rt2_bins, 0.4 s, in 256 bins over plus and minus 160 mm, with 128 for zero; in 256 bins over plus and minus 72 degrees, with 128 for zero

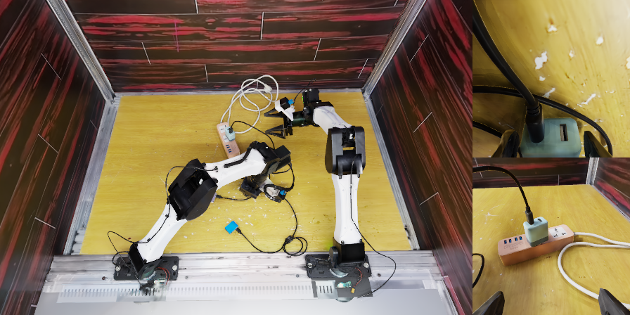R 507 -111 90, 3 97 -24, 100 -4 -3, 82. L 267 -34 21, 7 18 -98, -89 45 1, 56. Camera -143 12 951, 50 0 -86, -1 -100 -1

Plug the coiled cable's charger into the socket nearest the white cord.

0 128 128 128 128 128 128 28 128 128 128 128 128 128 209
